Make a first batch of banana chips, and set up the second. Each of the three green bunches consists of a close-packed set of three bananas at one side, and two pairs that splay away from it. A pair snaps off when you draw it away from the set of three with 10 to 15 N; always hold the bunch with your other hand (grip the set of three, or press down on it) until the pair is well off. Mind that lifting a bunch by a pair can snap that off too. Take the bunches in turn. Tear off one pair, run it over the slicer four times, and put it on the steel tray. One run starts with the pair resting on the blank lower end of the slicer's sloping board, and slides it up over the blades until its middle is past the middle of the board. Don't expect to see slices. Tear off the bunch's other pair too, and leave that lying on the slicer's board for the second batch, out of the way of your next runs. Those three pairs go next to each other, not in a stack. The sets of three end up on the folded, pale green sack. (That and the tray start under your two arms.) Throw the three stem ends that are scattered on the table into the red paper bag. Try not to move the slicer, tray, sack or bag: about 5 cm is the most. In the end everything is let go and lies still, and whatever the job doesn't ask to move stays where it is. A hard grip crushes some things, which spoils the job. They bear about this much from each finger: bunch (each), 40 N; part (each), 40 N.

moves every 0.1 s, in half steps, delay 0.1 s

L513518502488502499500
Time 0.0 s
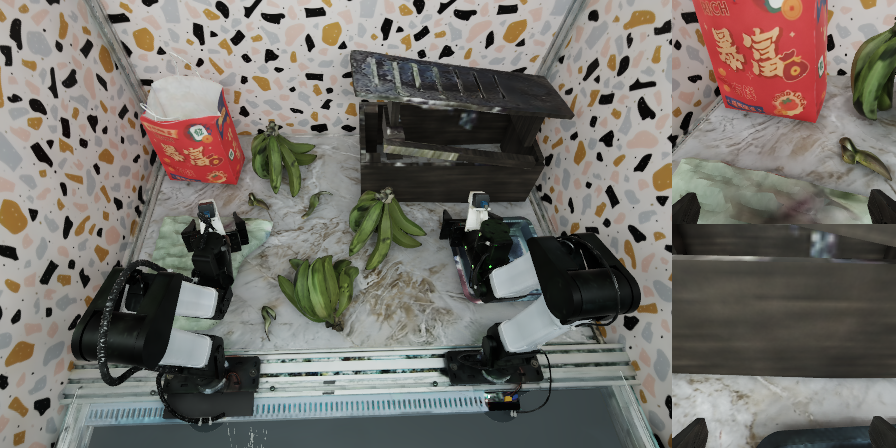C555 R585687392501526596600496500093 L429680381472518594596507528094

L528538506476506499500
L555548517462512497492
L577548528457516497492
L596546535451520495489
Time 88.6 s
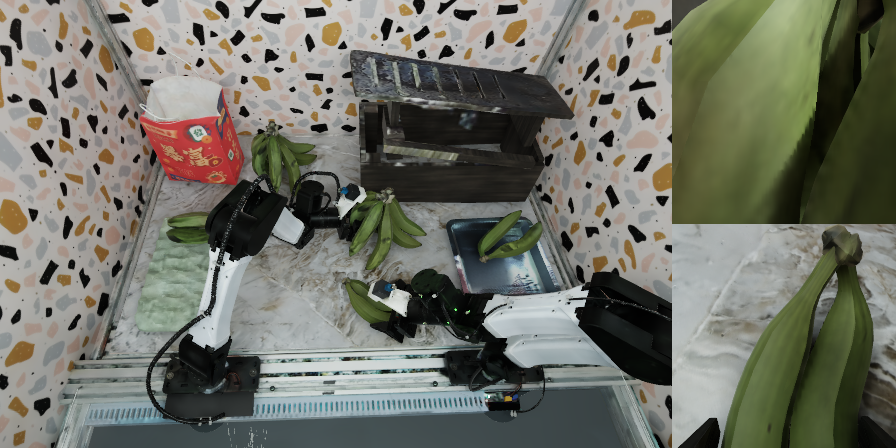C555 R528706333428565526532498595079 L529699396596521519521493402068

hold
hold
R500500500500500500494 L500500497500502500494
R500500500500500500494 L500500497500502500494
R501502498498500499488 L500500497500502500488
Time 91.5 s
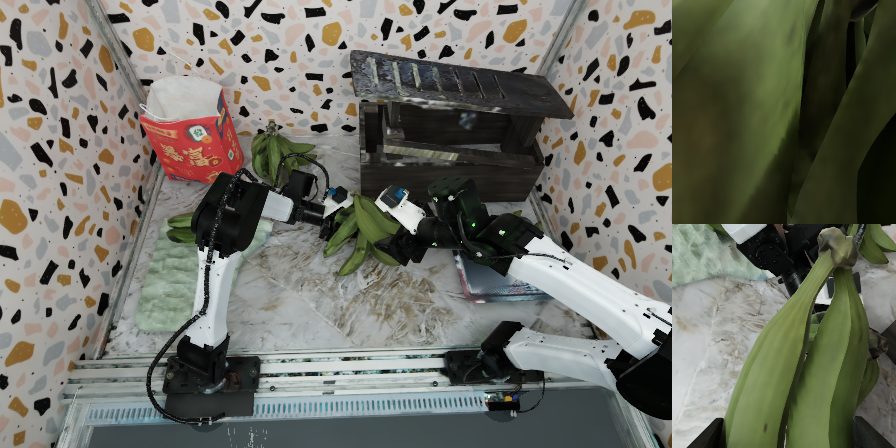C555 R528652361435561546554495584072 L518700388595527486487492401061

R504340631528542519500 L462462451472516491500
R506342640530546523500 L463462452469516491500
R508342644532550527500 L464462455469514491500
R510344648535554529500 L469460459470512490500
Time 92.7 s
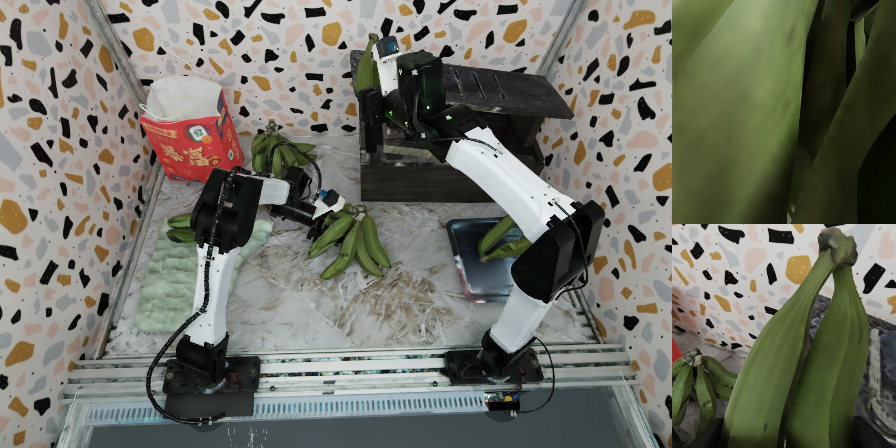C555 R522616426471529591595495531072 L512700384592530474476491403061

R520390593542544537500 L490488510492498494500
R526396552537532531500 L488488509494498495500
R531398526532526527500 L490488507495498494500
R534400508532520524500 L488488506496498495500
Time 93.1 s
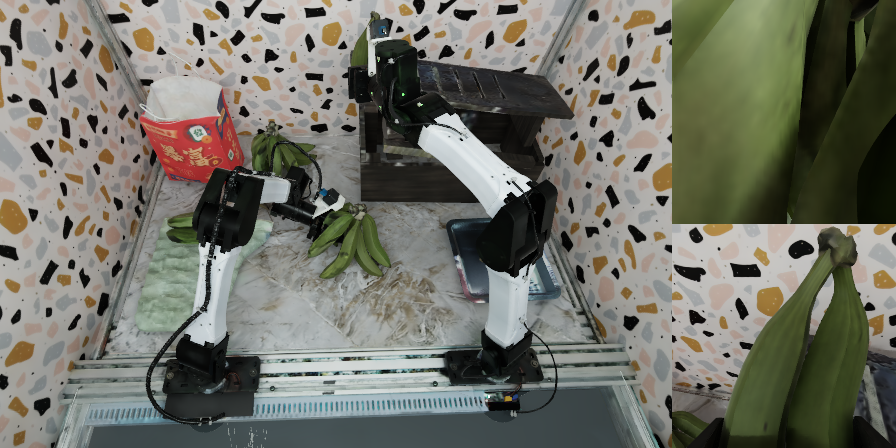C555 R521614437481522596598499520072 L512700384592529473475489404061

R532404507530518523500 L490488507496498495500
R529410505529516522500 L490488507496496495500
R529414505527516521500 L490488507496496495500
R528418503525514519500 L490488507496496495500
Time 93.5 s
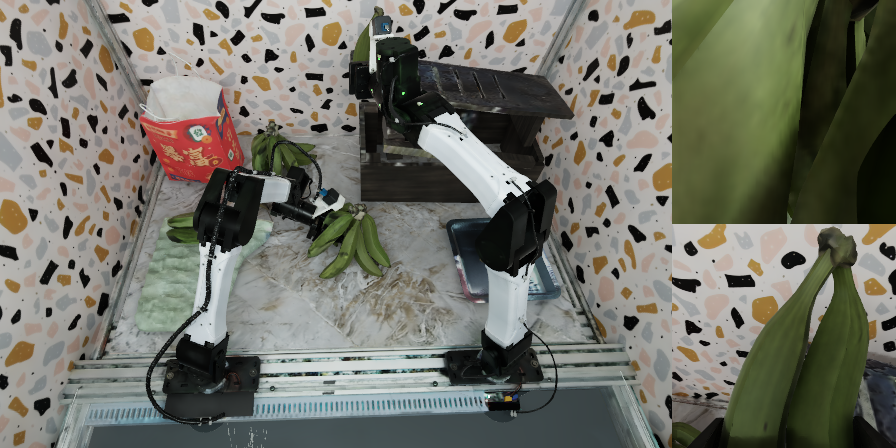C555 R522612437483519597598500518072 L512700384592529473475489404061

R522428501522510517500 L491488506496496495500
R513444500518506513500 L491488506496496495500
R505462496511502508500 L491488506496498495500
R499476494506500505500 L494490501
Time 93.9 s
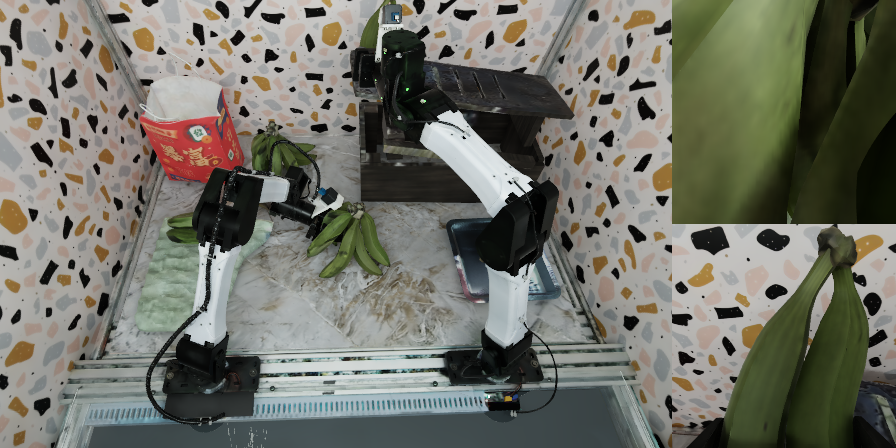C555 R525604438488509599599506512072 L511700385592528474476489404061

R498486493 L500490497
R498494493 L505490494
R496496495 L508490493
R496498495 L508490493
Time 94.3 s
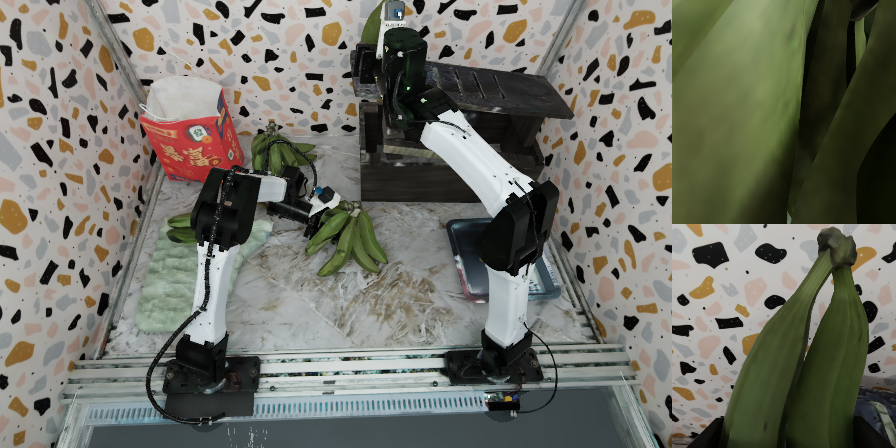C555 R525603438488507599599507511072 L510700386593528475477489403061

R496496495 L508490493
R499496494 L508490493
R499498494 L506490495
R500498497 L506490495
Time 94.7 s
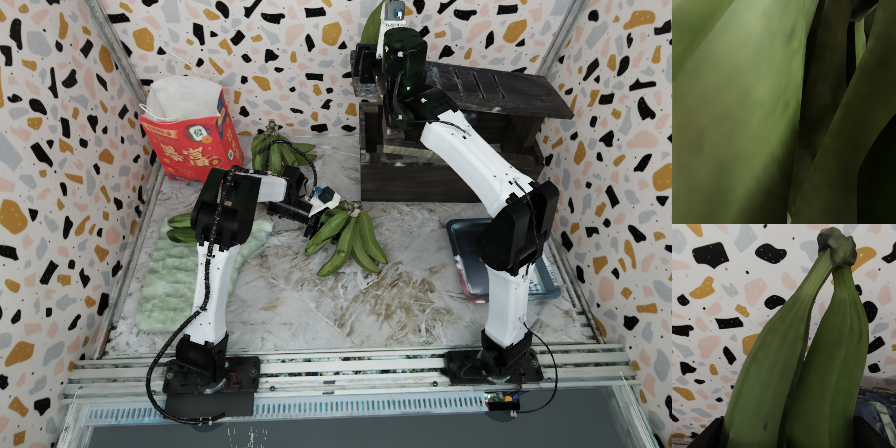C555 R525602438488507599599507511072 L510700386593528475477489403061

L506492495
L506492495
R498506499 L506492495
R498506499 L504492495
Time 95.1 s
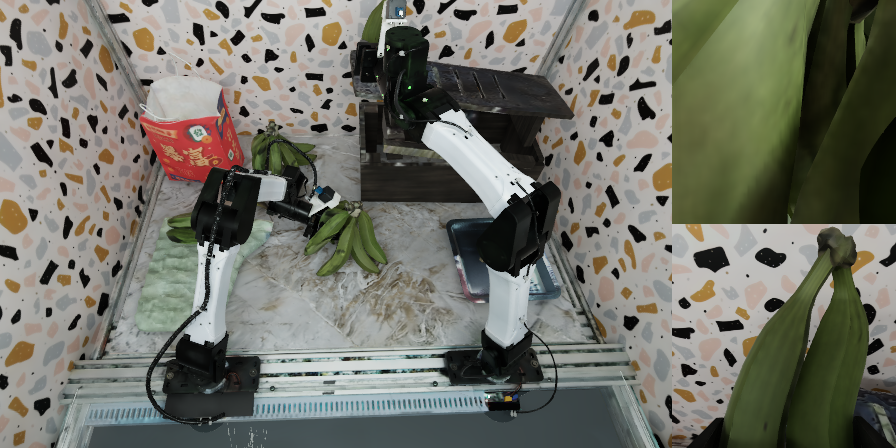C555 R525602438488507599599507511072 L510700386593528474477488403061

R500506500 L502492497
R500506500 L502492497
R500504500 L501492498
L501494498
L501494498
L501494498
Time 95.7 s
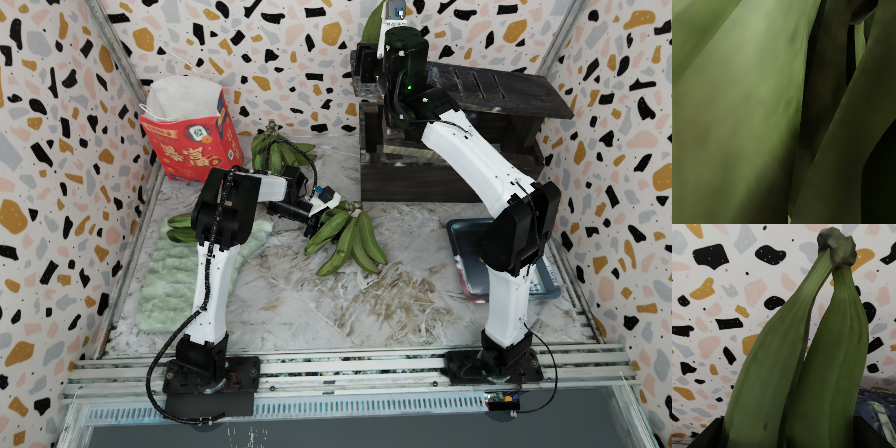C555 R525602438488507599599507511072 L510700386593528474477488404061

L501494498
L501494498
L501494498
L501494498
R496528509488498496500 L501494498
R491554518476496495500 L501494498
R485568534468496496500 L500496500
R477588553465496496500 L500496500
R478610566466498495500
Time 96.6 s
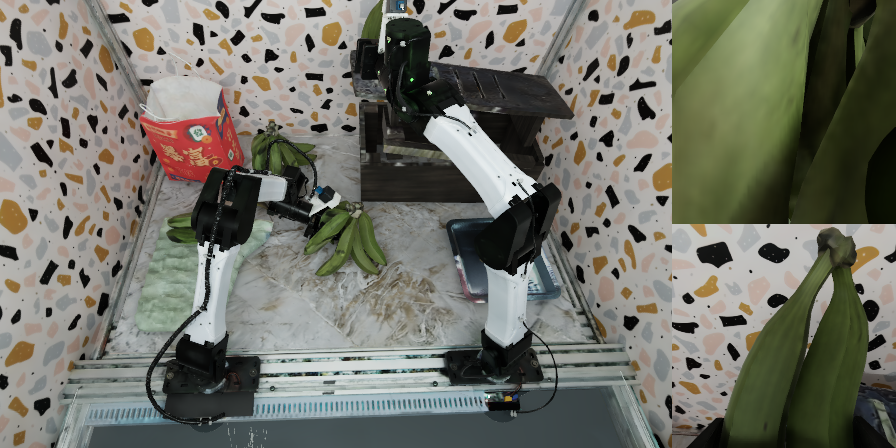C555 R524599438486511598599509513072 L510699385593527474476488404061

R482628567468498493500
R486620552475500493500
R488594539486500499500
R493580525490500500500
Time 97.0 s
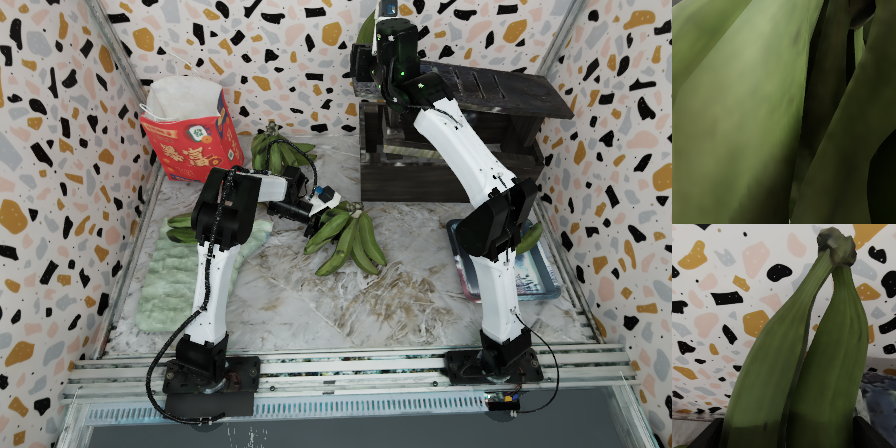C555 R522610444485522596599508514072 L510699385593527474476488404061

R495580519491500498500
R499556514494502498514
R504516508500502503510
R504516508497502500505
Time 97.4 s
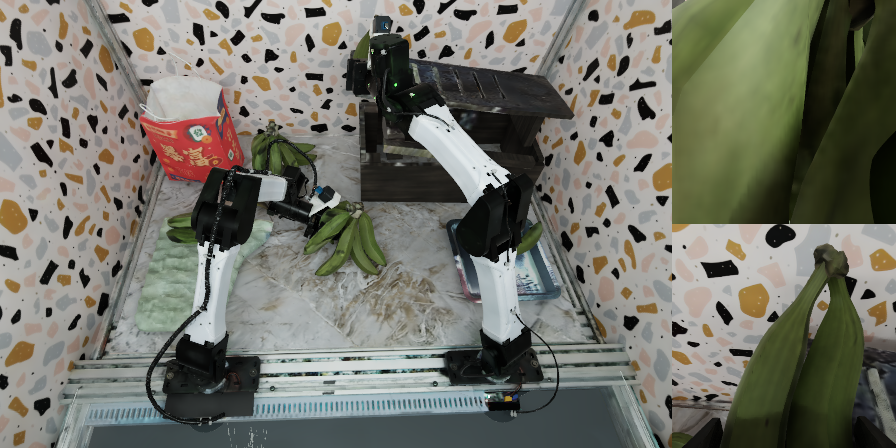C555 R521618446485524596599508514080 L510699385593527474476488404061

R504534508492502497500
R502552511489502494500
R502558511488502493500
R502558511488502493500
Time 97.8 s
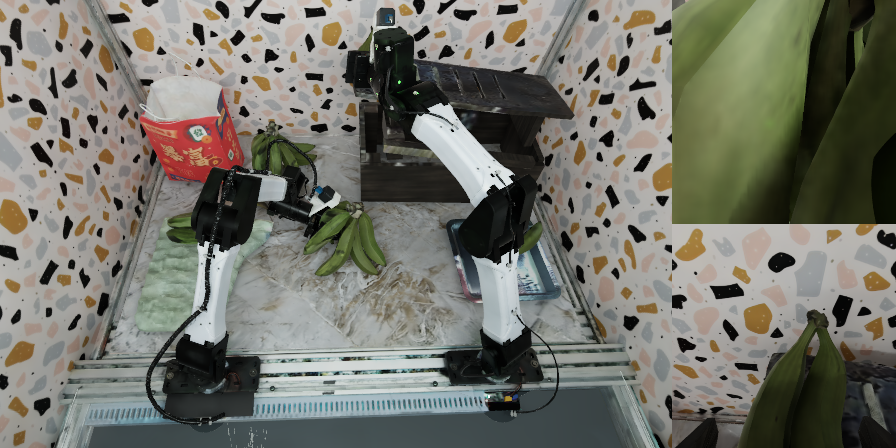C555 R521614445484521597598510514082 L510699385593527474476488404061

R505542496484502491500
R509522479484502491500
R509484462488502493500
R510442444494500498500
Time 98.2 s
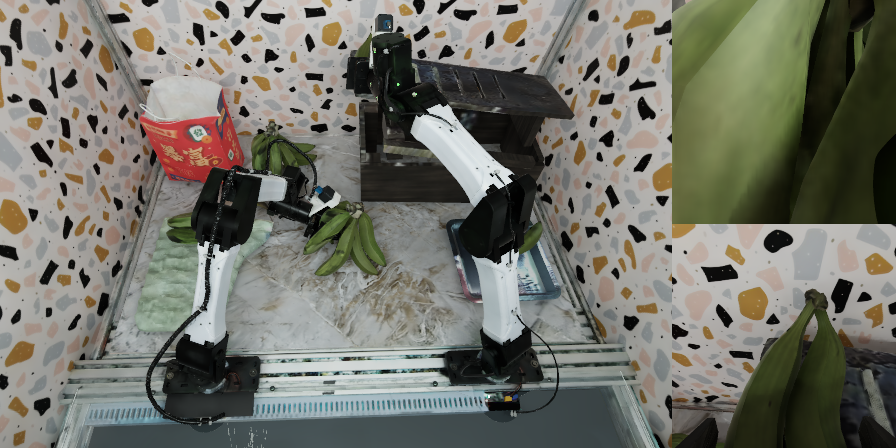C555 R522619445485528595599507513082 L510699385593526474476488404061

R502416428502490494500
R493410414507478488500
R473448409506456472500
R457500412503440457500
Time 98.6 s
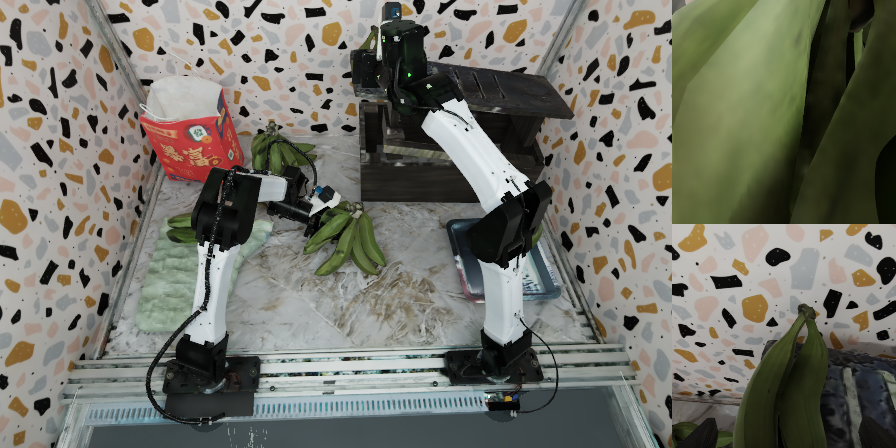C555 R525606435481525595598504519082 L510699385593526474476488404061

R448544423500432447500
R444558432501428446500
R448556433502428448494
R456546426503428450494
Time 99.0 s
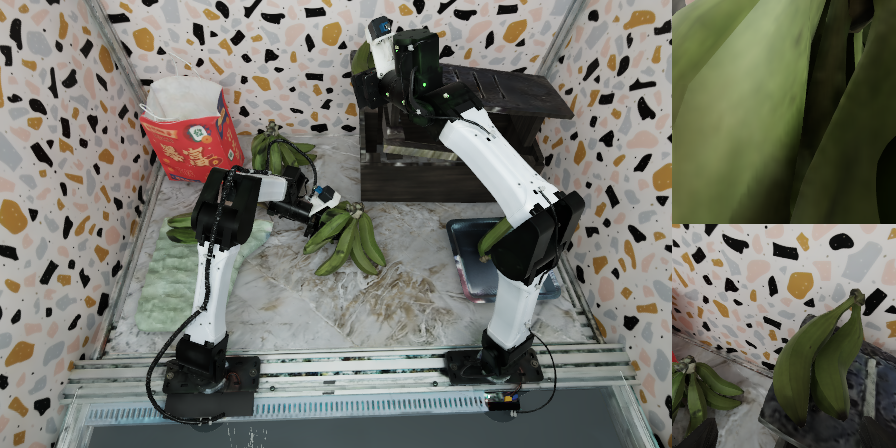C555 R520613425462534586588485545080 L510699385593526474476488404061

R462542421503428450495
R469544419503430450500
R470558417503430450500
R473574414502430451500
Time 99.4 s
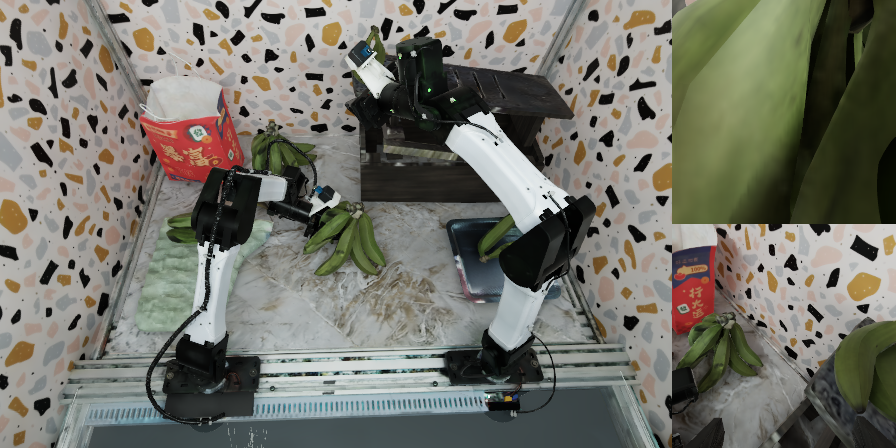C555 R515617415445543572564466569075 L510699385593526474476488404061

R471586410502430451495
R469588406502430451495
R467588402503430452495
R465590398504428455500
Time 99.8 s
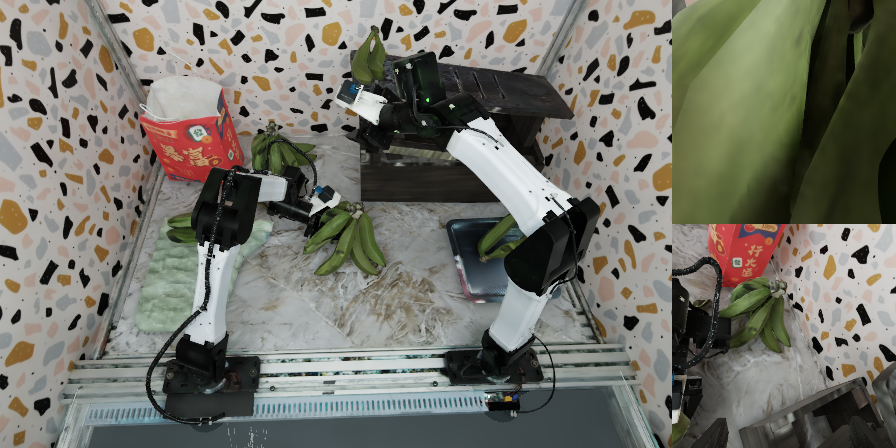C555 R512630404438558553527452584069 L510699385593526474476488404061

R462596391504426455495
R464600392504426455500
R465604391504426455495
R465608391503426457500
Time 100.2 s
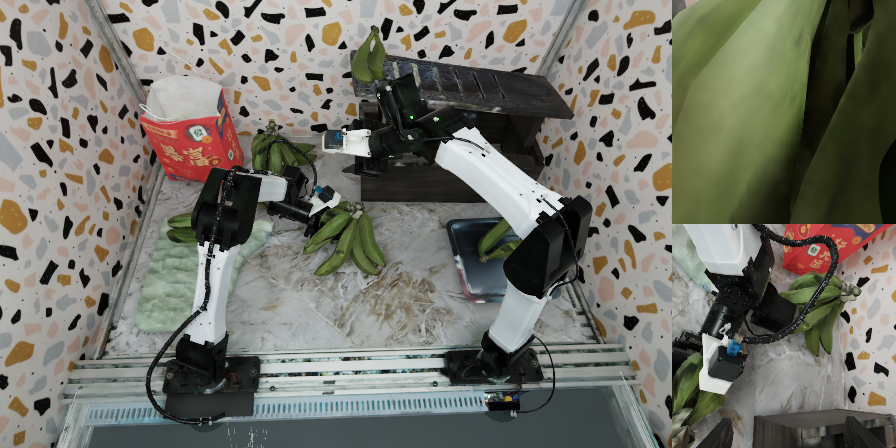C555 R506644391437570534488448585063 L510699385593526474476488404061

R465620391503428457495
R467630392501430456500
R469638396498434456495
R471640403495438456500
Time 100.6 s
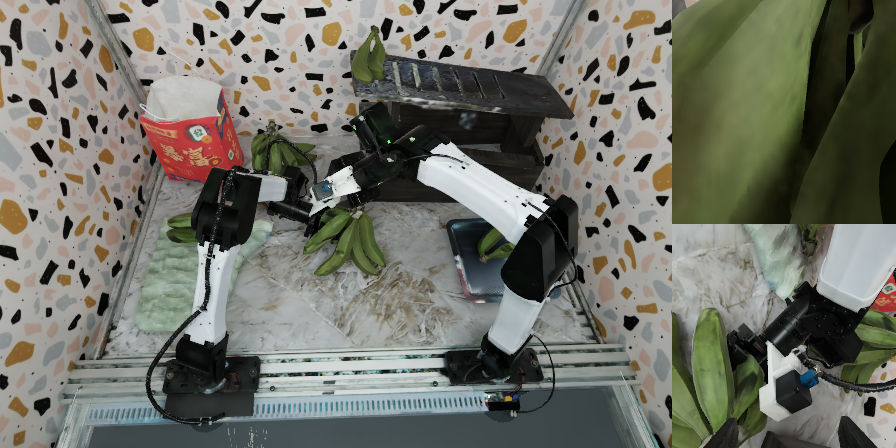C555 R499658376442580518453450572057 L511699385593526474476488404061

R480624417493452462500
R489608429491462468500
R500574450491476476500
R505550466492486481500
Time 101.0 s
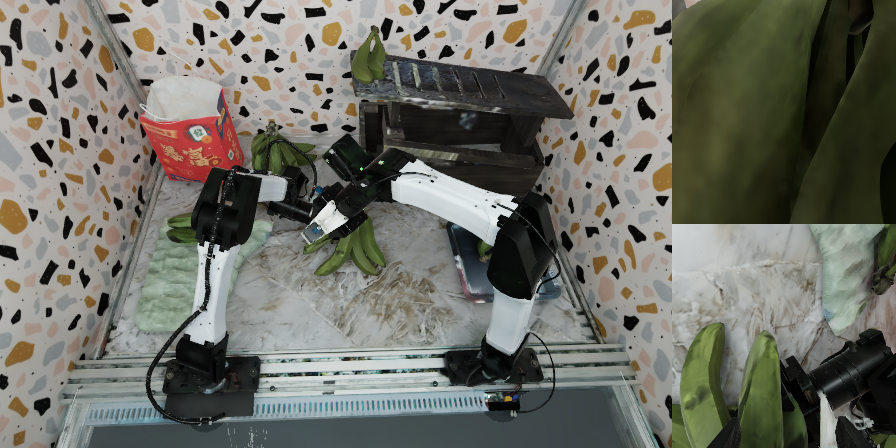C555 R495671367450586507434457561055 L511699385593526474476488404061

R511540476492490484500
R510536477492492487500
R510534477490494487500
R508534476490494487500
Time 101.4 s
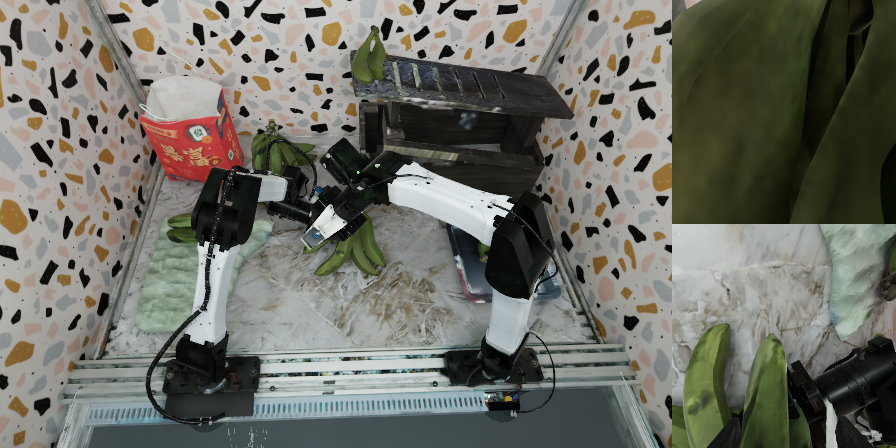C555 R495671367451587507432457560055 L511699385593526474476488404061

R509532479491494488500
R508522483493496492500
R504510491
R504504495
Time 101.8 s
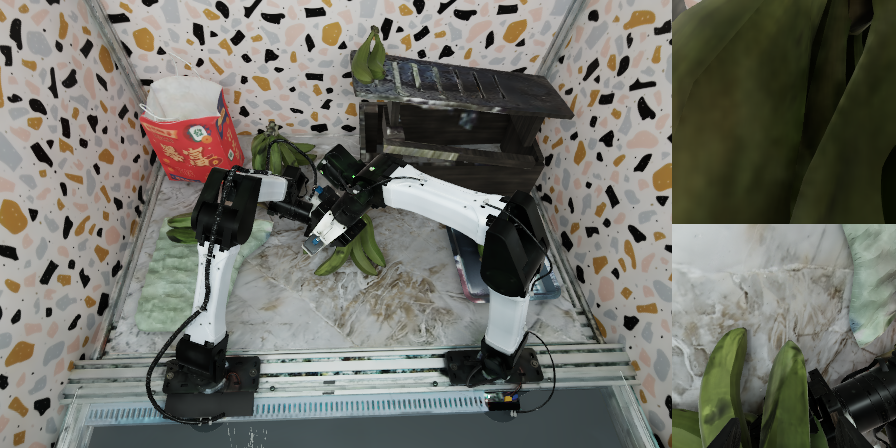C555 R496675364455590502429463560055 L511699385593526474476488404061

hold
hold
hold
hold
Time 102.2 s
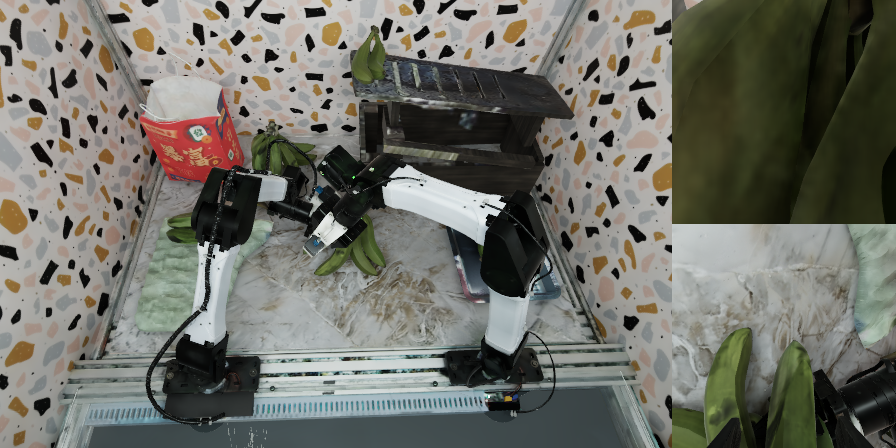C555 R497676364456590502429464560055 L511699385593526474476488404061

hold
R487508510502498507500
R477518520506496512500
R477536530504496511500
R479550537503496510500
R488548536501498506495
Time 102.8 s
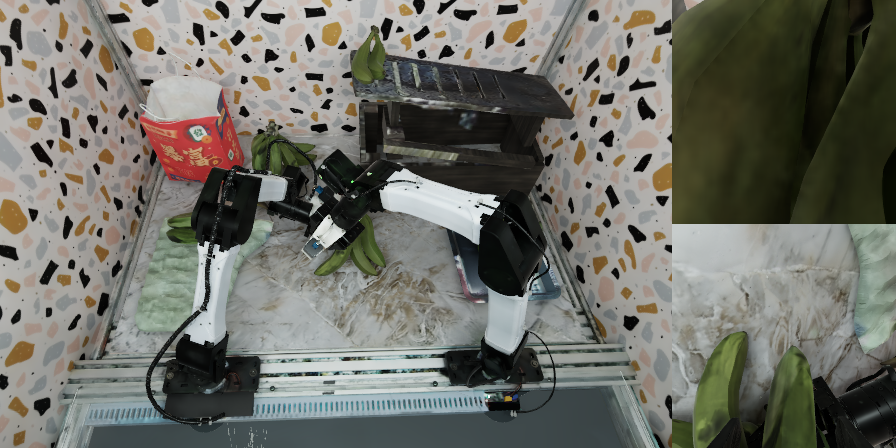C555 R494681365454589501428462558055 L511699385593526474476488404061

R498540536500502503495
R498518529502502504492
R497504520502502507494
R498498513
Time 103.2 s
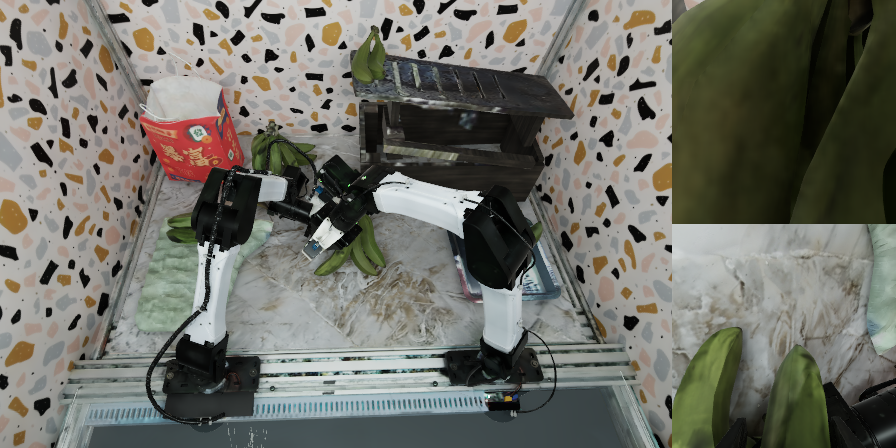C555 R494686368454589501428462558045 L511699385593526474476488404061

R499498512
R499494512
R499494512
R499496512502502504494
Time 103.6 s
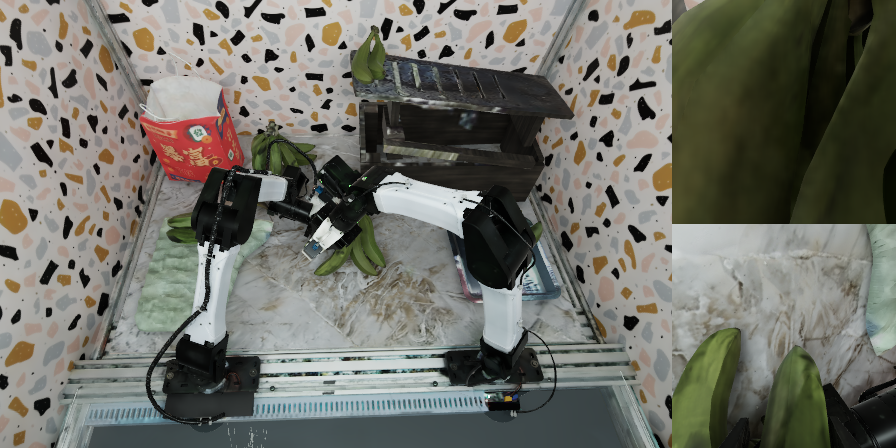C555 R494687368454589501428462558045 L511699385593526474476488404061

R499496512503502502494
R503498510503502500494
R505500506
R505500506
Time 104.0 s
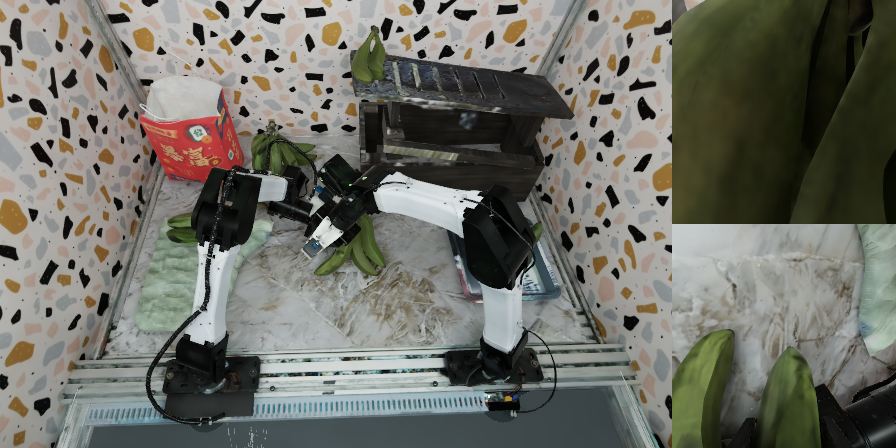C555 R493686369452588501429460557038 L511699385593526474476488404061

R505500506
R505500506
R505500506501502498494
R505500506501502498494
R504500505501502498489
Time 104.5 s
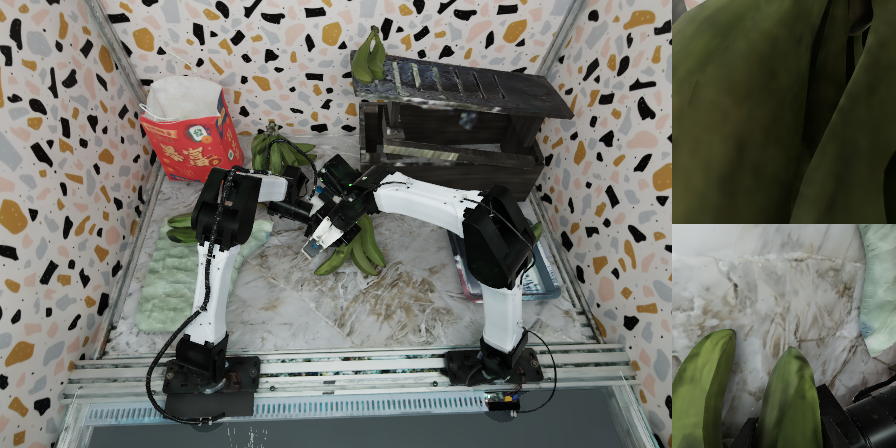C555 R493686369452588501428460558036 L511699385593526474476488404061

R504500505501502498494
R504500505501502498494
R504500505501502498494
R502498504500502500504
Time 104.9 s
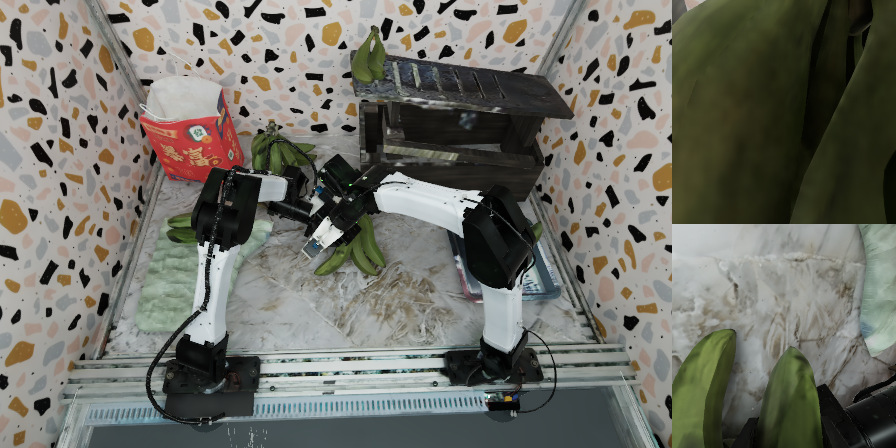C555 R493686369452588500429460558035 L511699385593526474476488404061

R502498504
R502498504
R502498504
R502498504
R502500504
R502500504
R502498504
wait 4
R517502475489500494500
R536506447478498489500
R554506413465498483500
R575508378450496477500
R595508351443496469500
R612510326435494463500 L496502505
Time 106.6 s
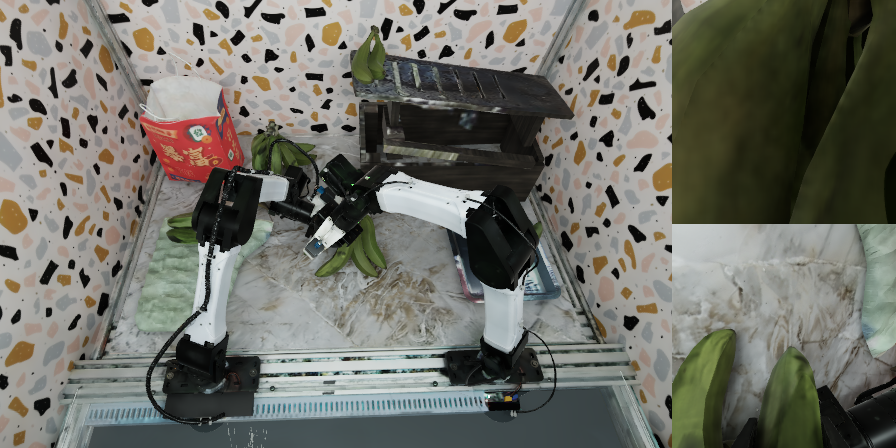C555 R496686366451587496429463559035 L513699383592527471474487404061

R600472335449496464500 L486502515
R567424362473496479500 L485502516503494500500
R503384410497494508500 L494502511
R474376432509490522500 L504502501
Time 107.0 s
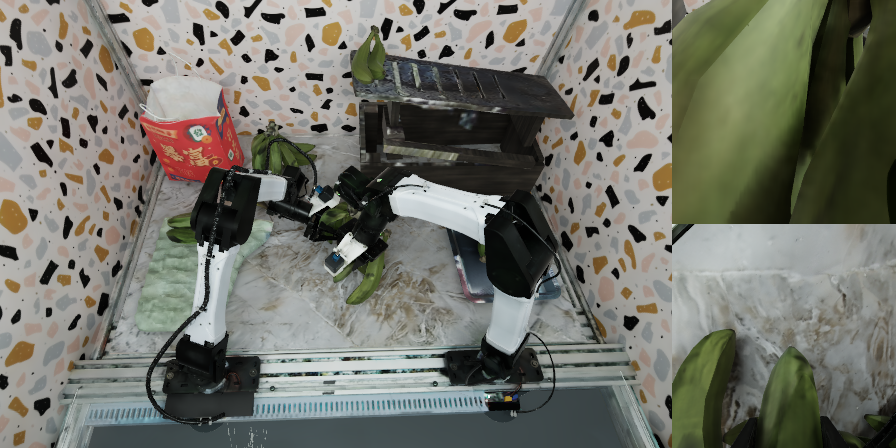C555 R511682352467593484427486567035 L510699385593527474477487404061

R468412443503488520500 L507502500
R473448449499488514500 L507502500
R479472451494488508500 L507502500
R479476451493486510500 L504502501
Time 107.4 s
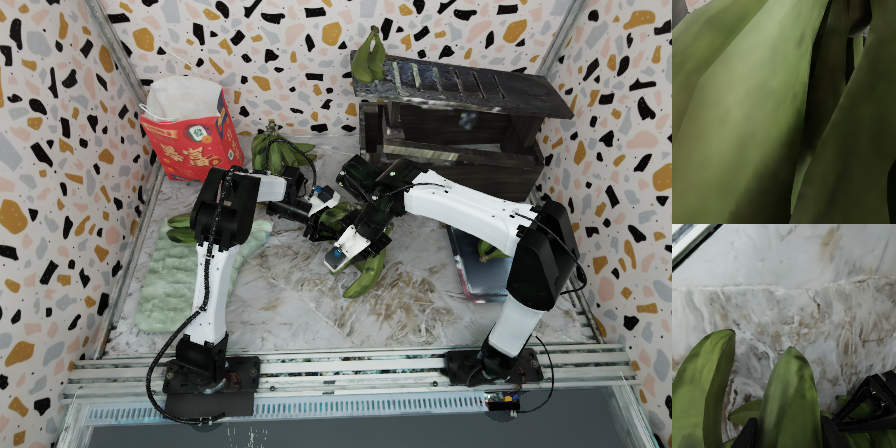C555 R510674351463592489428480567035 L510699385593527474477486404061

R477474450494486511500
R473474452493486512500
R477474457493488512500
R485476471494492511500
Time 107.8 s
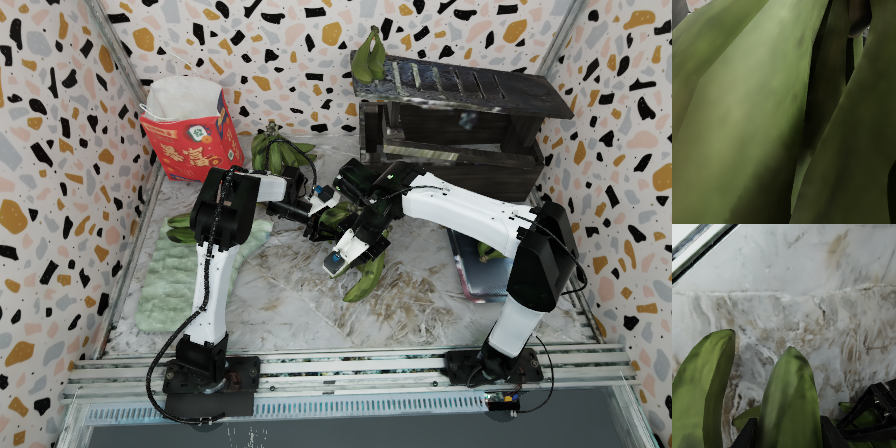C555 R508674347464592486426480564035 L510699385593527474477486404061

R491480483496496509500
R493488492498498506500
R495496496
hold
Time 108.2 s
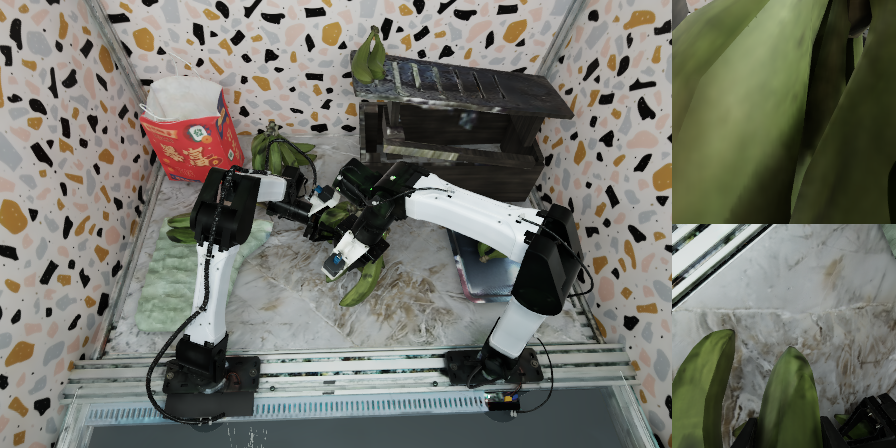C555 R507671345460590484425479563035 L510699385593527474477486404061

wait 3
R514486508496508505500
R529470515492518511500
R559444528487534520500
R587428541482548527500
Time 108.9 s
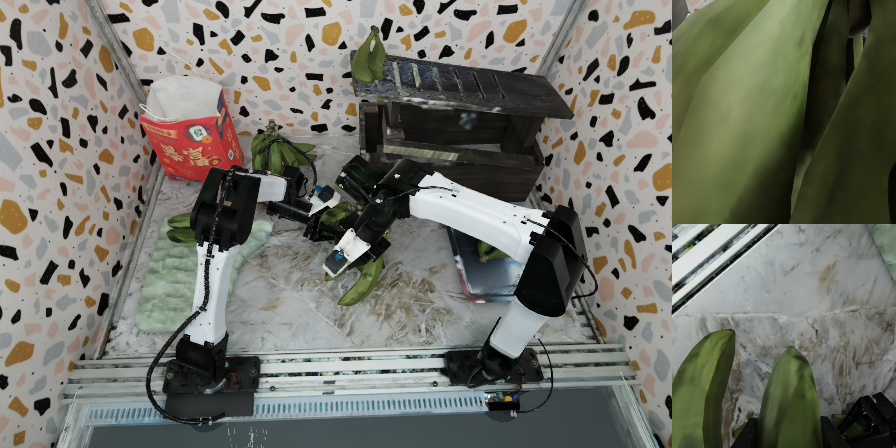C555 R509666346454587485431475568035 L510699385593527474477486404061

R607424548480556530500
R608426549476558532500
R603432550475560533500
R598438552473560535500
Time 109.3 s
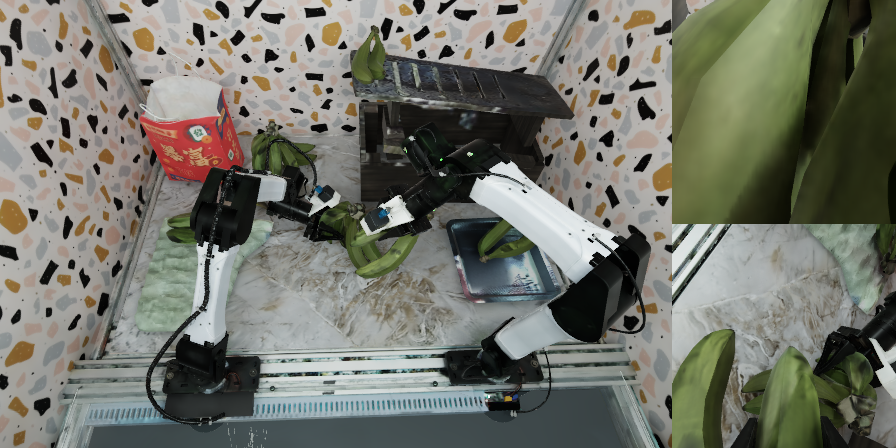C555 R528650357436577500462469587035 L510699385593526474477486404061

R596442555475560536500
R595442560475560539500
R595442567477560540500
R594438571480562540500
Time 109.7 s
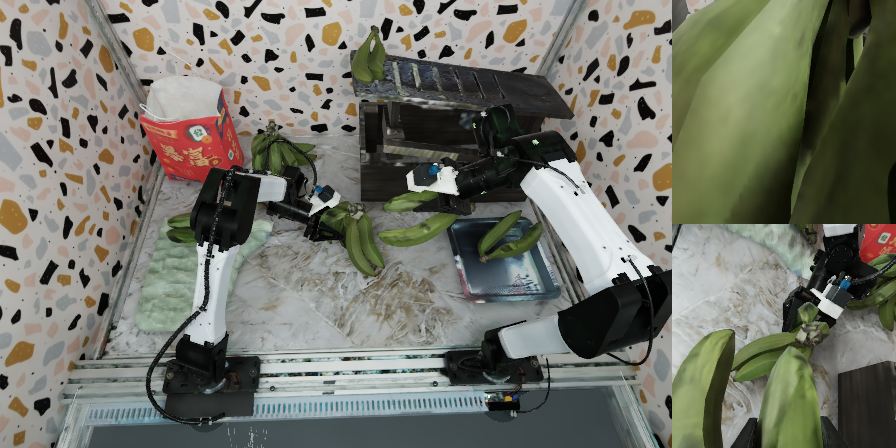C555 R546641368427566519501474596035 L510699385593526474477486404061

R594434579484562541500
R596432585489564542500
R600436593491566541500
R604438601493566542500
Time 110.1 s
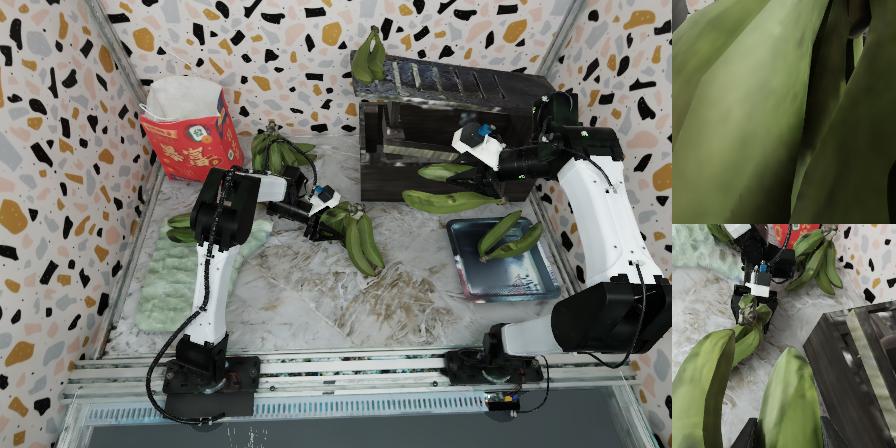C555 R564631379428555542540483590035 L510699385593526474477487404061

R607442607494568541500
R613446613494568541500
R617454617495570539500
R625456620497572538500
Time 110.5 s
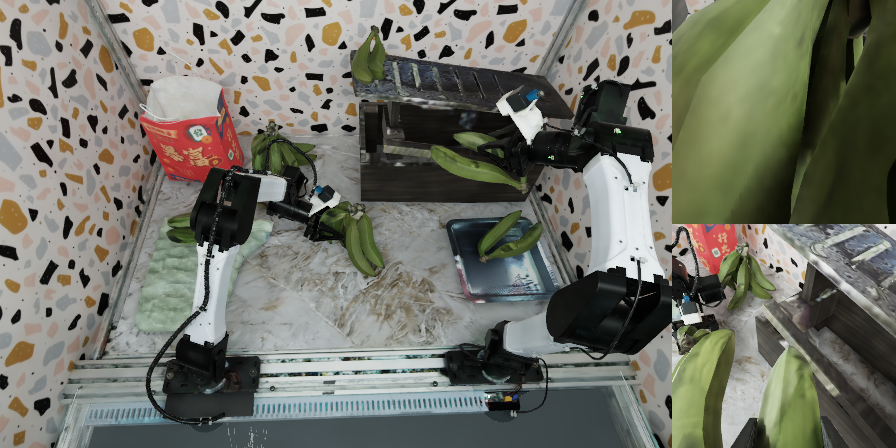C555 R578625391436546562567495574035 L510699385593526474477487404061

R632464623496576535500
R642468628499580532500
R648476630498582529500
R653482629499586527500
